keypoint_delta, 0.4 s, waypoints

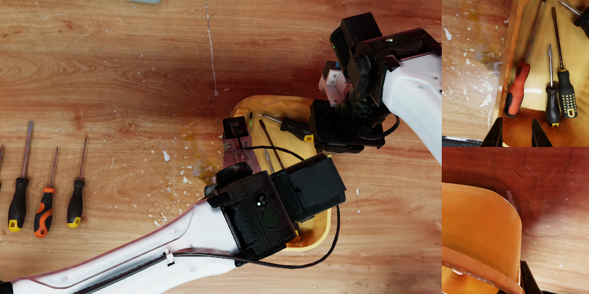R 175 715 128, -20 94 -27, 98 20 -5, 4. L 41 663 43, 1 99 16, 99 -3 15, 30. Camera 763, 1 98 18, 100 -1 0

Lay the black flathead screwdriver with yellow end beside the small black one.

R500500500504501500496499500 L577510494475502508488497496
